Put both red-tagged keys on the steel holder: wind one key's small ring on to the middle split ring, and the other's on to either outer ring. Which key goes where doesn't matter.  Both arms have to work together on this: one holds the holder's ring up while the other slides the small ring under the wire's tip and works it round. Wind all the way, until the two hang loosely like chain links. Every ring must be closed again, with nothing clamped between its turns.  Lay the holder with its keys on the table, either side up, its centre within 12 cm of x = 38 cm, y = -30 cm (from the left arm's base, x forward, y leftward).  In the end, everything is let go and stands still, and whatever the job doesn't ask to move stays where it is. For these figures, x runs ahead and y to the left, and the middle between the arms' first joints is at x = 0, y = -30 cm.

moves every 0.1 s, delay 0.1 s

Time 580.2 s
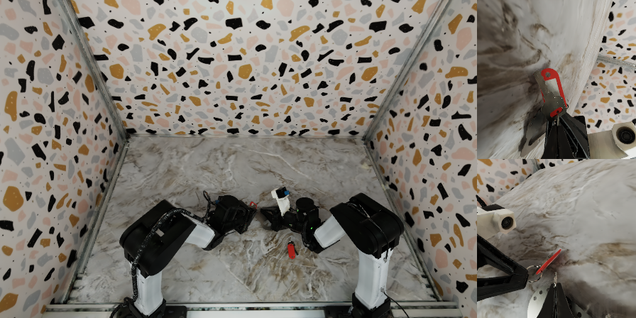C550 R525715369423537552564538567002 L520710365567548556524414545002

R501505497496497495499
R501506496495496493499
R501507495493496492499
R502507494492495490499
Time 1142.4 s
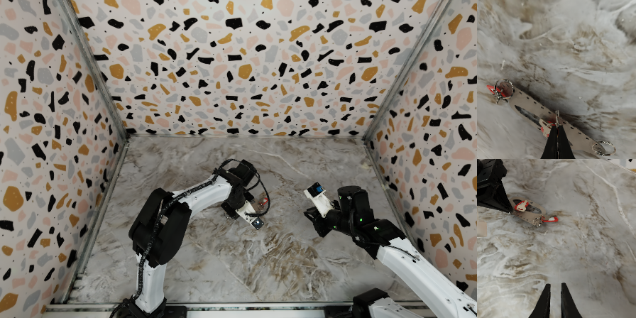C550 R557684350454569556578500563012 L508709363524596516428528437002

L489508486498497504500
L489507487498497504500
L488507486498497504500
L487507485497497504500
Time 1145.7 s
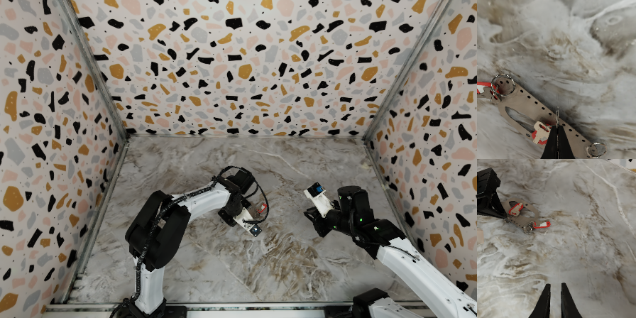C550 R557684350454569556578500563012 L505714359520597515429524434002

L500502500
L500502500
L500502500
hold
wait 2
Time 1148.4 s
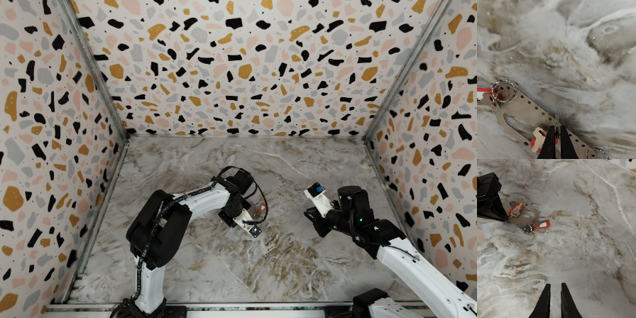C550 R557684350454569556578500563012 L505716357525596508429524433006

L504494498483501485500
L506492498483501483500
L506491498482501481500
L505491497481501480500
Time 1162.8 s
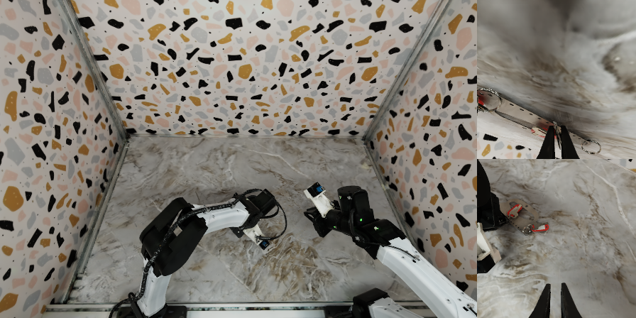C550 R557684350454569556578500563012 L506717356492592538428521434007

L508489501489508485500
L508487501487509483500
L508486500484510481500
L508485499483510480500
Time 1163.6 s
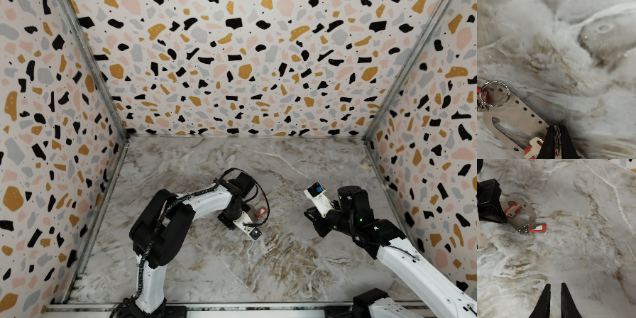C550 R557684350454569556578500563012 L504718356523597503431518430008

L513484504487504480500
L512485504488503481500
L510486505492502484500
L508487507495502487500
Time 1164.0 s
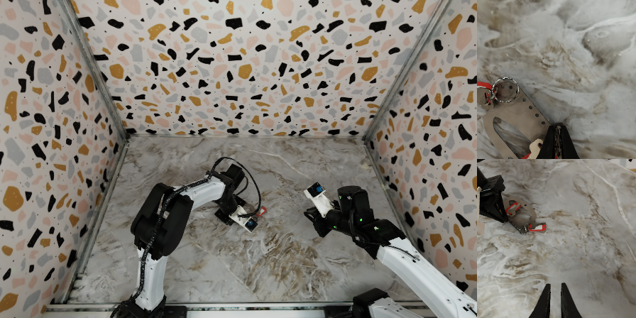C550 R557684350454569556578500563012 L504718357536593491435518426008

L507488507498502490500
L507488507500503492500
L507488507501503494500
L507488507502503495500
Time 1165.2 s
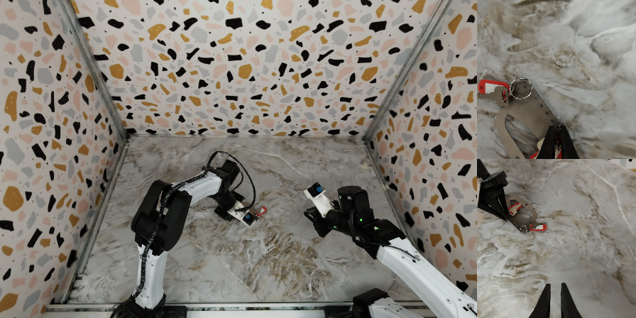C550 R557684350454569556578500563012 L506715359543590489435522427008

L500498500
hold
hold
L500499500501500501495
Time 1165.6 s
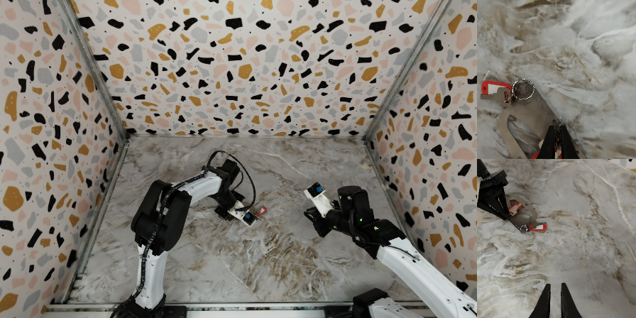C550 R557684350454569556578500563012 L506715359543589488435522427008

L500499500501500501495
hold
hold
hold
L499499501501499501505
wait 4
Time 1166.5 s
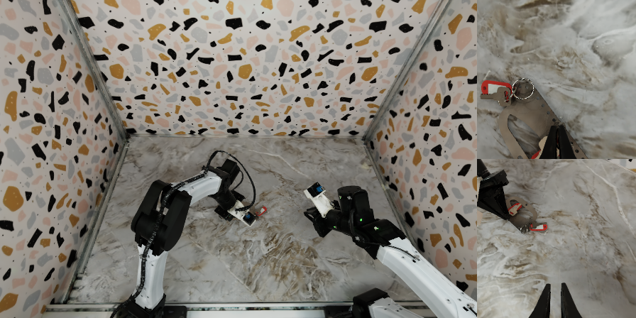C550 R557684350454569556578500563012 L506715359543590489435522427004

hold
hold
hold
hold
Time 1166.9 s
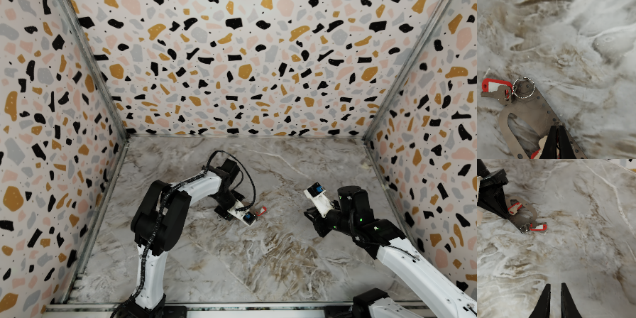C550 R557684350454569556578500563012 L505715359542590489436522427004

L499501502504500504500
L497501504508499508500
L497501505512499512500
L498501504515499514500
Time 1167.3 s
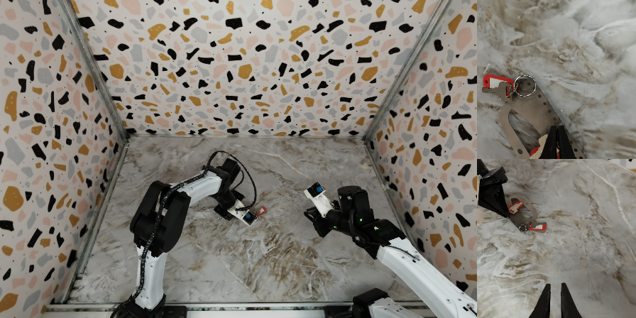C550 R557684350454569556578500563012 L505714360537593495435522427004

L498502503517499516500
L497502504519498517500
L496502505520497517500
L496501506521495518500
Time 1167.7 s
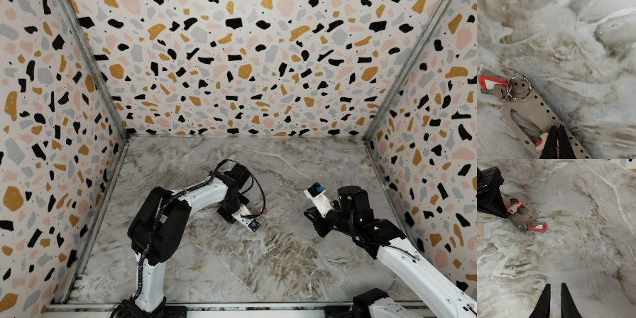C550 R557684350454569556578500563012 L505714359523597510430523432004

L497501506520493517500
L498501506519492516500
L499501505515494512500
L499501503512496509500
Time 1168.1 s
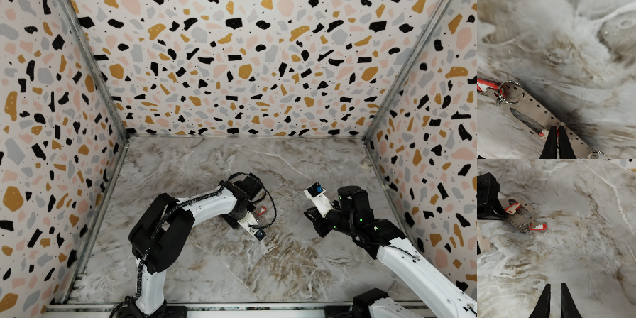C550 R557684350454569556578500563012 L506714358507596526429523434004

L500502502509497507500
L500502502506498505500
L500501503505498503500
L499502504503499502500
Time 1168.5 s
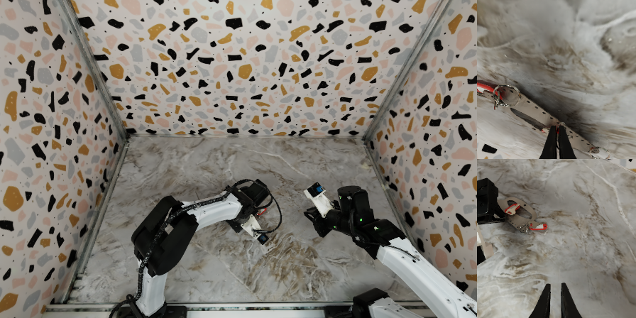C550 R557684350454569556578500563012 L506714358502595531428523434004

L499502503503499501500
L500502503
L500502503
L501501502
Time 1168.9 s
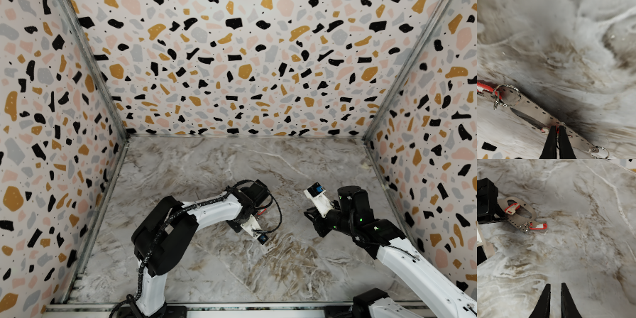C550 R557684350454569556578500563012 L506714358501595533429524434004

L501501501
hold
hold
hold
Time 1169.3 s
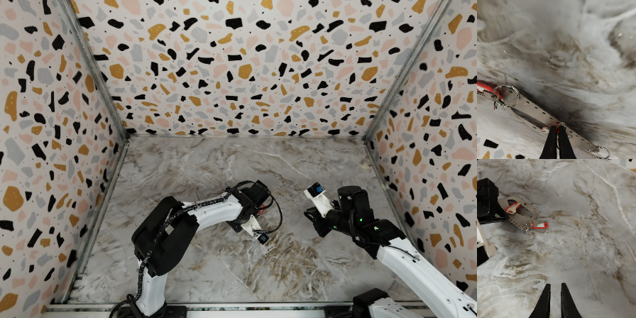C550 R557684350454569556578500563012 L506714358501594534429525434004

hold
L500501500499500500514
L500501500499500500507
hold
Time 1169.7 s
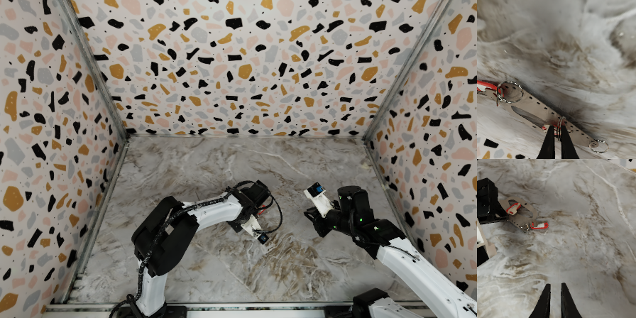C550 R557684350454569556578500563012 L506714359501594534429525434014

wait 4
L501501499
L501501499499502500500
L496501503497503498500
L491502506495504497500
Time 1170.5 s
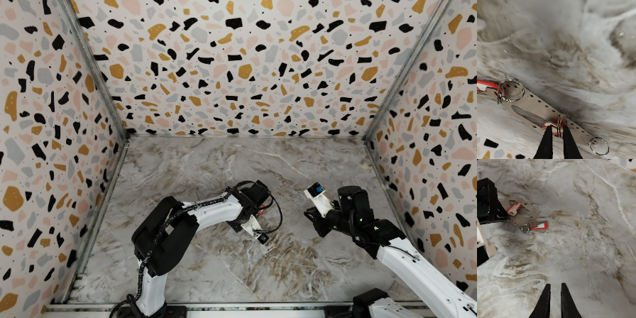C550 R557684350454569556578500563012 L506714358501594534429525434011

L492502505495504497500
L495502501492506494500
L502502495489508491500
L504500492484509486500
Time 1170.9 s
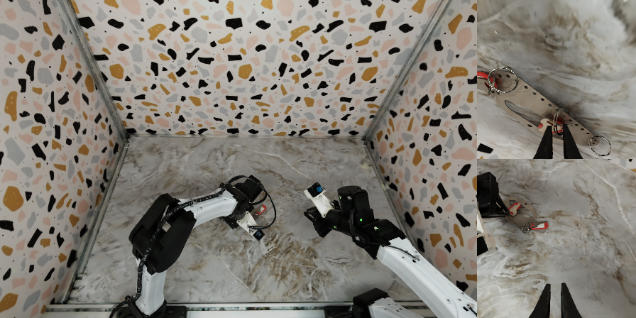C550 R557684350454569556578500563012 L503715360508596526429524434011

L503499492481510483500
L503497494479508481500
L506497494478507480500
L507499492477505480500
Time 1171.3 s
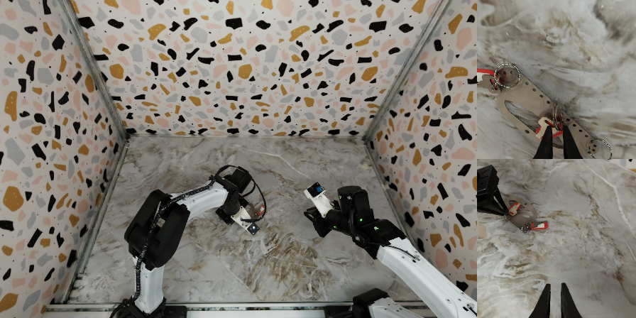C550 R557684350454569556578500563012 L502714362525596510432525431011

L507502490477505480500
L505502490478504481500
L505500491480504481500
L505500493484503485500
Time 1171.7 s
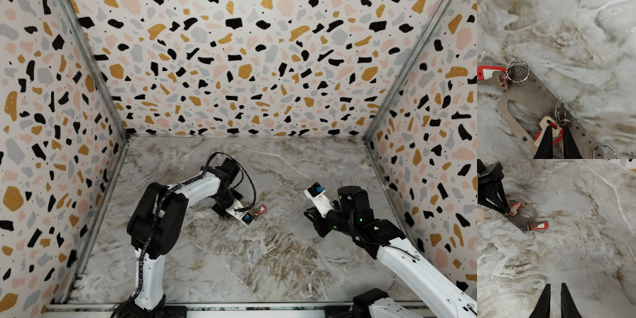C550 R557684350454569556578500563012 L502715362539592495436523427011

L504500494487503488500
L503501495490502490500
L503501494493502492500
L503501494494502494500
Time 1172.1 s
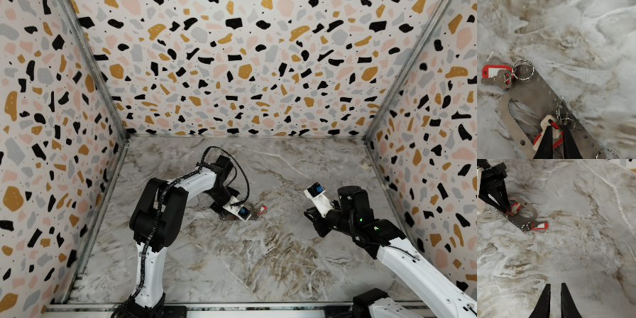C550 R557684350454569556578500563012 L502715363546588489438522425011

L504500493495503496500
L504501493496503496500
L504501494496503497500
L503501493496502497500
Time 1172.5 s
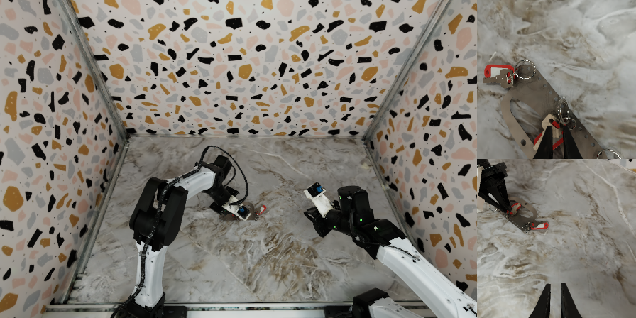C550 R557684350454569556578500563012 L502715363547587488438523425011

L502501494496502497500
L501500496498501498500
L501500498
hold
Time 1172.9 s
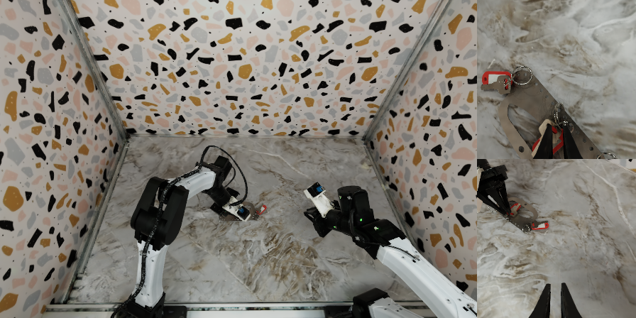C550 R557684350454569556578500563012 L503715362549586484437522425011

hold
hold
L501501498498500498500
L504501496496500496500
L504501496496500496500
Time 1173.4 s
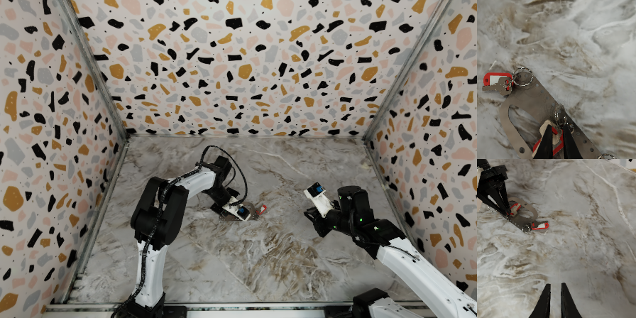C550 R557684350454569556578500563012 L503715361551585483438522425011

L503502497497500497500
L501501499498500498500
L500500500499500499495
L500501500499500499495
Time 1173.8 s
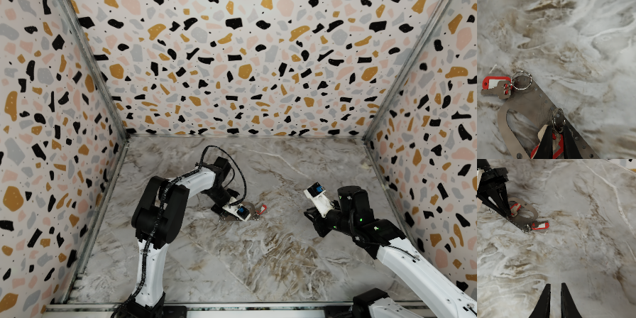C550 R557684350454569556578500563012 L504715361553583481439522424008

L500500500500500500495
hold
hold
hold
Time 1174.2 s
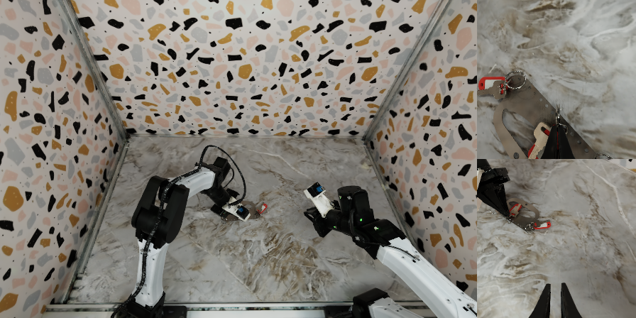C550 R557684350454569556578500563012 L504715361553583481439522424002

hold
L500500500500500500505
L498500502504499505500
L497500505507499509500
L496500506512499514500
L494500507516498518500
L493499508520498521500
L492499508522497522500
L490499508523496522500
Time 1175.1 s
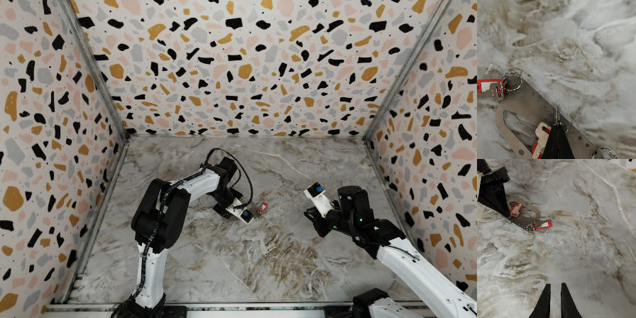C550 R557684350454569556578500563012 L505715361540591492434523429002

L490499509525495523500
L489499509526493523500
L488498509526491523500
L487498508526489523500
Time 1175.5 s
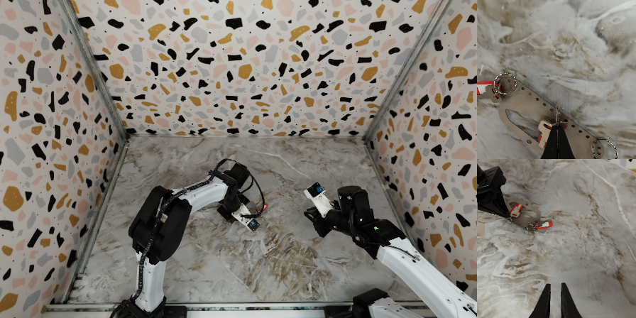C550 R557684350454569556578500563012 L505714360523597511429524434002

L487498508526487523500
L487499507524487521500
L487499506523487519500
L488501503518489516500
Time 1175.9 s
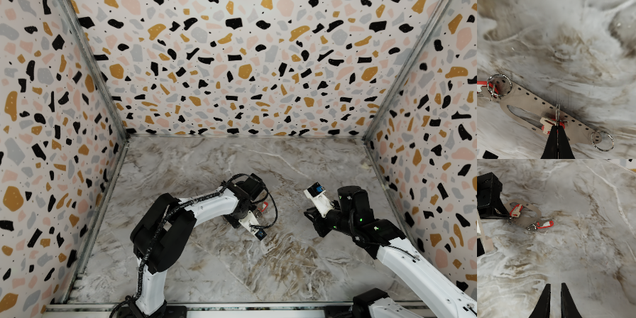C550 R557684350454569556578500563012 L506713360504595531427524436002

L491503499514492513500
L491503500510494509500
L490503502507495507500
L490503503506495505500
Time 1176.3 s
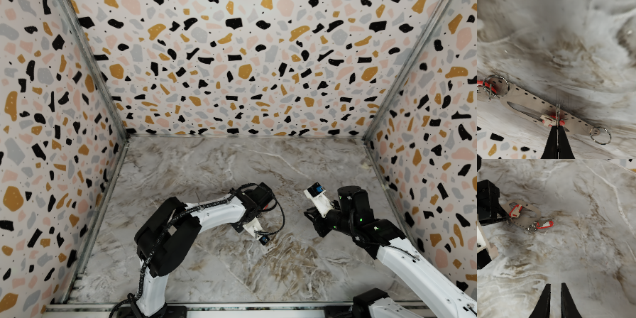C550 R557684350454569556578500563012 L506713359496592539427524436002

L491503503505495504500
L492503502504496504500
L493503502504496503500
L494503501503497503500
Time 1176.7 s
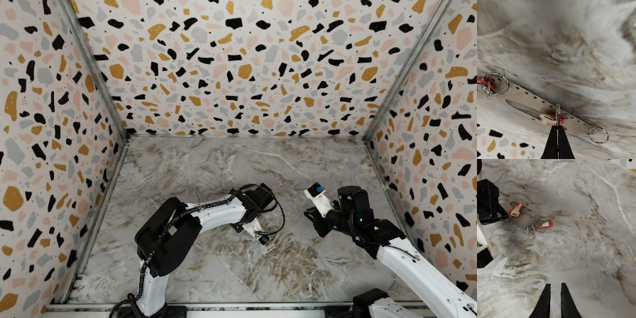C550 R557684350454569556578500563012 L505713360493591542428525435002

L496503500502498502500
L497503499
L498503498
L498503498
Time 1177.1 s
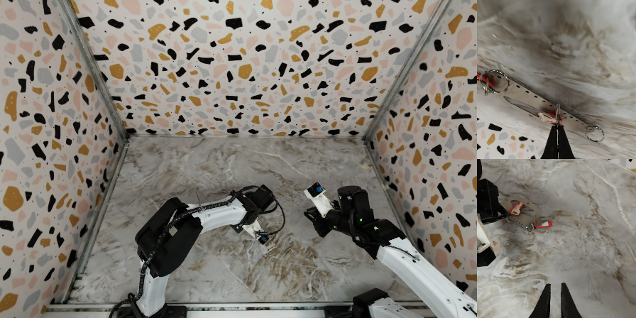C550 R557684350454569556578500563012 L504713360491589544429526434002

L499503497
L499503497
L499503497
L499503497497501499500
L500502496496502499500
L499502497496502498514
L500502496495502498508
L500500496496503498507
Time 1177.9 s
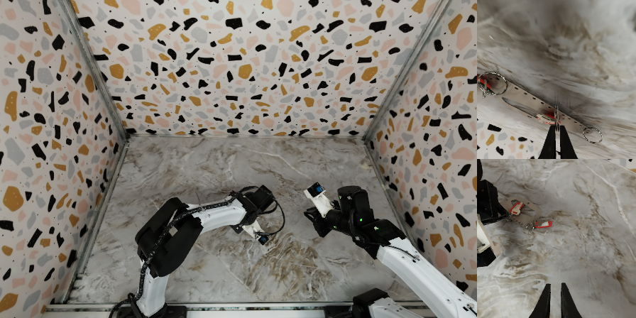C550 R557684350454569556578500563012 L504715358491591541429523434013

L502494501498502498500
L503488501497503497500
L503483499495504495500
L504472499490506491500
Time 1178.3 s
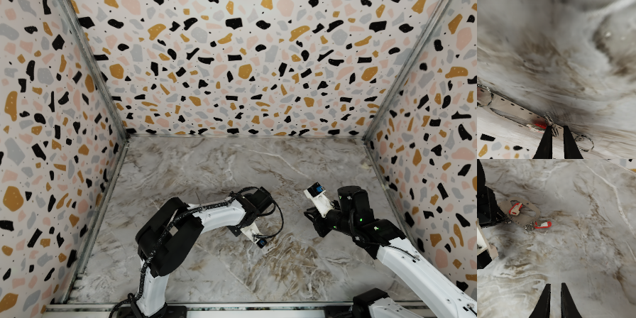C550 R557684350454569556578500563012 L502717356491593536428519433012

L506461500487508487500
L509448504487508482500
L511439505488509479500
L510442509492507480500
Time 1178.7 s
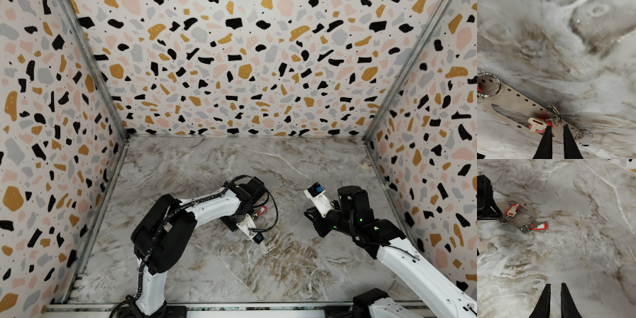C550 R557684350454569556578500563012 L501711357501598521429516432012

L509447512496506482500
L508461509499505487500
L508469505501505491500
L509473503502505493500
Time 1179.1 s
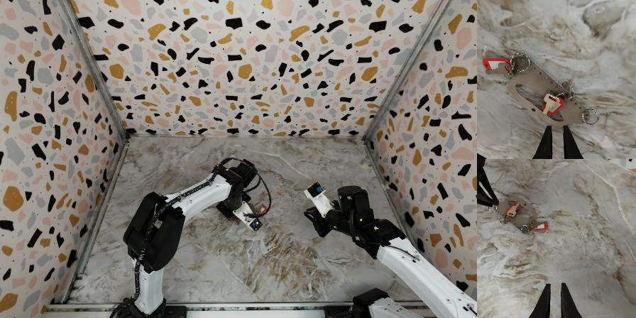C550 R557684350454569556578500563012 L501704359511598514430518431012

L509474505504504493500
L510474507505503493500
L509474507505503493500
L508476507505503494500
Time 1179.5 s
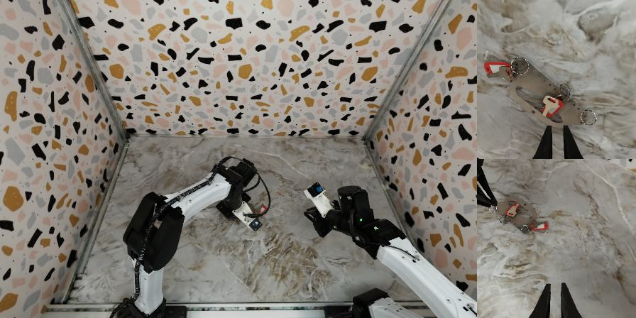C550 R557684350454569556578500563011 L502702359514598513429519432012

L505481505504502496500
L502491503502501498500
hold
L498503500
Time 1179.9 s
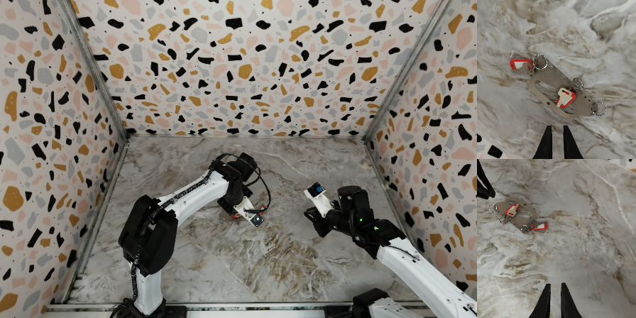C550 R557684350454569556578500563011 L504697360518597517428525435012

L499503500
L499503500
L500503500
L500503500
L500503500
L500503500
L500503500
L500503500
L500503500
L500503500
L500503500
L500503500
L500503500
L500502500
hold
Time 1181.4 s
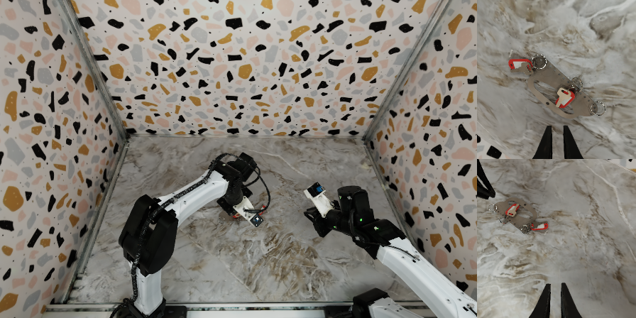C550 R557684350454569556578500563011 L504697360518597516428524435012

hold
hold
hold
hold
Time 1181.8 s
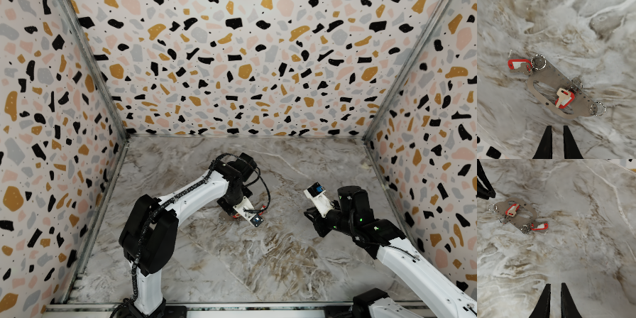C550 R557684350454569556578500563011 L504697360518597516428524435012

hold
hold
hold
hold
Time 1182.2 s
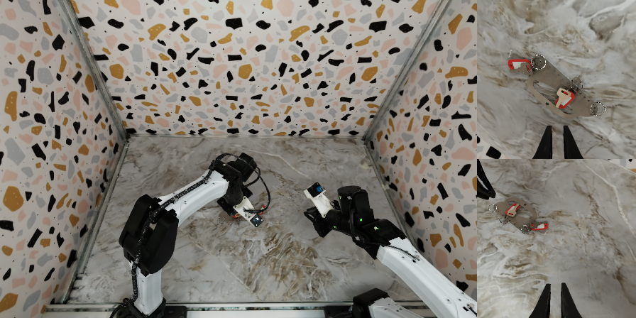C550 R557684350454569556578500563011 L504697360518597516428524435012

hold
hold
hold
hold
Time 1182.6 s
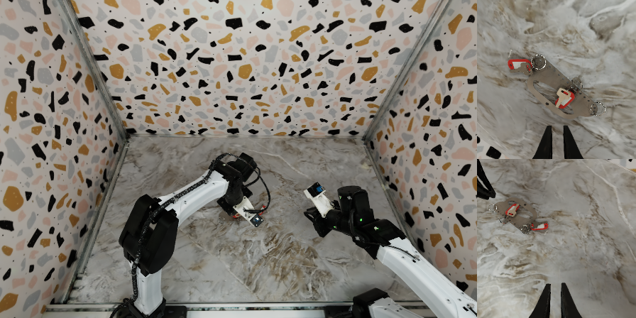C550 R557684350454569556578500563011 L504697360518597516428524435012

done
